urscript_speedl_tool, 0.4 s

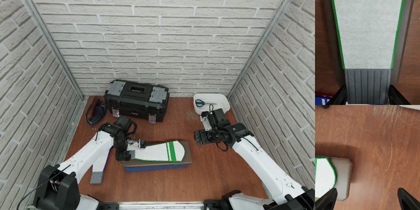R 255 675 344, -8 91 41, 98 0 20, 93. L -138 754 283, 17 99 1, 11 -1 -99, 56. Camera 864, 2 78 63, 100 -2 0

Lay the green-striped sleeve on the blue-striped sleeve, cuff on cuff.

speedl(in_tool([0.000, 0.000, 0.000, 0.00, 0.00, 0.00]), a=5) # right
rq_move(0) # right
speedl(in_tool([0.001, 0.001, -0.001, 0.00, 0.00, 0.00]), a=5) # left
rq_move(113) # left
